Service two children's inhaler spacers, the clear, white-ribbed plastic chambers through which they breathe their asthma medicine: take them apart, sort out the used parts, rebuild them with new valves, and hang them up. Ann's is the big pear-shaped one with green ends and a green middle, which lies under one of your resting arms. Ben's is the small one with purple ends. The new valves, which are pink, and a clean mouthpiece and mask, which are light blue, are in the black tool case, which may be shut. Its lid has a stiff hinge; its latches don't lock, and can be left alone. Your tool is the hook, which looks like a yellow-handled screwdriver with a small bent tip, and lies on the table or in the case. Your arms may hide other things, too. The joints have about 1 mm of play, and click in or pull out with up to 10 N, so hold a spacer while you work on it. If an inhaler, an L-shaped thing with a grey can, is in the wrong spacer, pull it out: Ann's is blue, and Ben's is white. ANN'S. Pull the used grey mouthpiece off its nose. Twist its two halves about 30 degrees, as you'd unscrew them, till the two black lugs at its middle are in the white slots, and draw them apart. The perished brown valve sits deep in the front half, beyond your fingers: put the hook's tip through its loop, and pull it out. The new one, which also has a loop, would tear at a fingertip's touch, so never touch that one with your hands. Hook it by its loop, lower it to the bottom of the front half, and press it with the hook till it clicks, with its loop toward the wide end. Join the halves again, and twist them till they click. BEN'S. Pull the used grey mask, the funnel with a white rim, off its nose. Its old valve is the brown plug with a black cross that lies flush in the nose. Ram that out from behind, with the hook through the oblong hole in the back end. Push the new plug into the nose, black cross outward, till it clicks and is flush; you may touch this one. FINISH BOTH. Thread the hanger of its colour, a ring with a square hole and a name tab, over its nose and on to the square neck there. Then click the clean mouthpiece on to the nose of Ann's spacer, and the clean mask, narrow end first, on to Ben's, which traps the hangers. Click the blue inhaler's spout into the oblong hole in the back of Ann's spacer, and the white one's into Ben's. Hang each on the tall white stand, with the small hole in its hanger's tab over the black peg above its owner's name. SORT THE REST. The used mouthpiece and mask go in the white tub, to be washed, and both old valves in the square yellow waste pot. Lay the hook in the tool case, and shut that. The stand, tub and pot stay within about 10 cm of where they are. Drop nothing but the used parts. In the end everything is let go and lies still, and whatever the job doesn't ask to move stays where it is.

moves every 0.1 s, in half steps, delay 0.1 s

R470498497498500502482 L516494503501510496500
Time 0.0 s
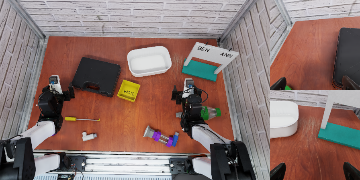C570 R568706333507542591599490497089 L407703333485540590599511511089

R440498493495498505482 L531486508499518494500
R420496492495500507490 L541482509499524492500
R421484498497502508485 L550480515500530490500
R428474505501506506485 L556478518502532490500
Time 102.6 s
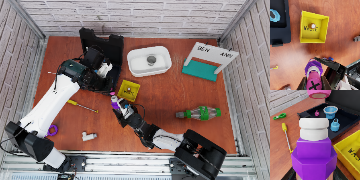C570 R479707305435538566574514566046 L476679316541591504591460485021

L499504496
hold
hold
hold
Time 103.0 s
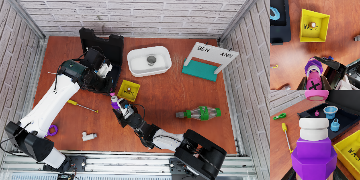C570 R479707305435538566574514566046 L476680315540591503591460486021

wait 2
L500506498
L501510494
L501510494
L503508494
L504504499505502497490
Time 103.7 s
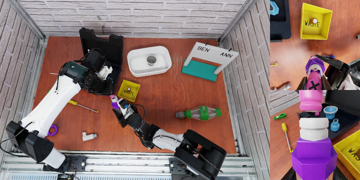C570 R479707305435538566574514566046 L475682313539592500591461487021

hold
L503496505
L503494505
L503494505
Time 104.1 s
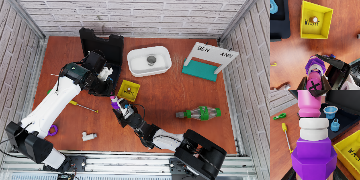C570 R479707305435538566574514566046 L476683313539592500591461486021

L503494505
L503494505
L503496505
hold
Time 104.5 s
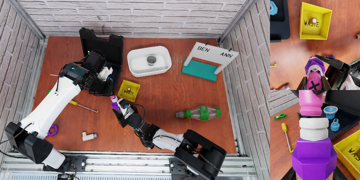C570 R479707305435538566574514566046 L476682313540592502591460486021

hold
hold
hold
hold
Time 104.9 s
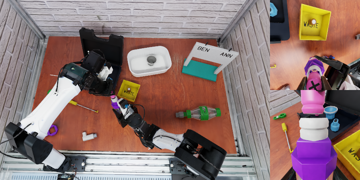C570 R479707305435538566574514566046 L476682313541591502591460486021

hold
L502504500502500500490
L502506498
L502508498
L502506498
L502508498
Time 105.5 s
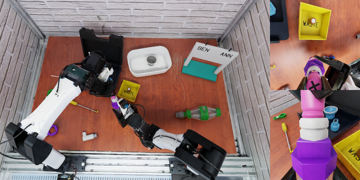C570 R479707305435538566574514566046 L476684313541591502590460485021

L503510496
L503514494
L503514494
L503508496
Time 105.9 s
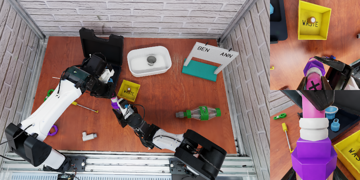C570 R478707305435538565574514566046 L477686312541591502590460484021

hold
hold
hold
L498500502500496502514
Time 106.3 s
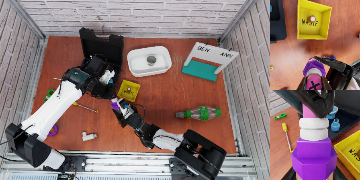C570 R478707305434538565574514566046 L477686311541591502590460484021

L500500502500496502514
L500500502500498500512
L497500504
L495500503
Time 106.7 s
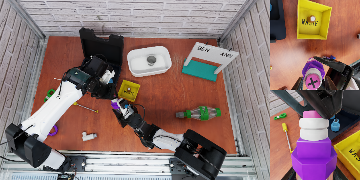C570 R478707305434538565574514566046 L478686311541591502590460485033

hold
L495492507
L492484511
L492482511
L491480515
L490486512
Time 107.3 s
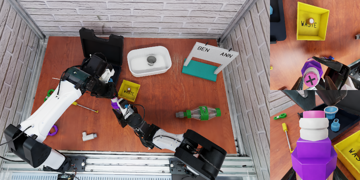C570 R478707305434538565574514566046 L478683312542591504590459485033

L490488512
L490494512
L490500510
L490504510495504503500
